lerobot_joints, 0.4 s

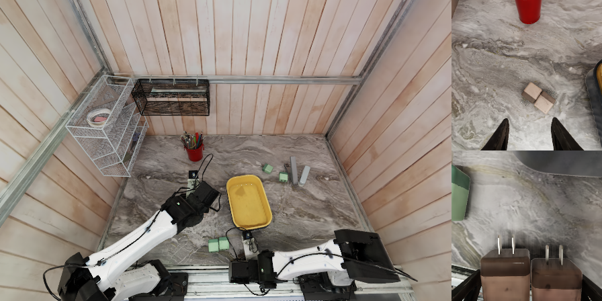R joints 88 95 47 -35 22 73, 70 -27 18, 37 10 -92, 23 -97 -1, 93. L joints -44 67 54 -49 -33 -38, 261 182 177, 66 12 -74, 8 -99 -9, 45. Camera -83 71 880, 63 -2 -77, -2 -100 0
{"right_j1.pos": 88.0, "right_j2.pos": 95.0, "right_j3.pos": 47.3, "right_j4.pos": -34.7, "right_j5.pos": 22.3, "right_j6.pos": 73.5, "right_grip.pos": 100, "left_j1.pos": -43.9, "left_j2.pos": 67.4, "left_j3.pos": 53.8, "left_j4.pos": -48.7, "left_j5.pos": -33.3, "left_j6.pos": -38.1, "left_grip.pos": 49}

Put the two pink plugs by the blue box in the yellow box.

{"right_j1.pos": 88.5, "right_j2.pos": 95.5, "right_j3.pos": 47.8, "right_j4.pos": -35.8, "right_j5.pos": 24.1, "right_j6.pos": 73.9, "right_grip.pos": 46, "left_j1.pos": -43.9, "left_j2.pos": 67.4, "left_j3.pos": 53.8, "left_j4.pos": -48.7, "left_j5.pos": -33.3, "left_j6.pos": -38.1, "left_grip.pos": 50}
